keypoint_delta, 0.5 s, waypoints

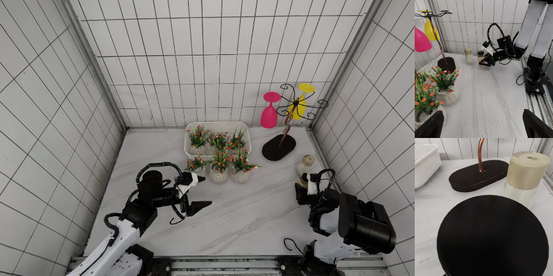R 417 850 446, -7 41 91, 100 6 6, 40. L -20 645 321, 95 19 25, 25 0 -97, 85. Camera 905, -1 75 66, 100 2 0

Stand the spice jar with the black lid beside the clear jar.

R517517511555485512475478505 L500500500501500496499500504
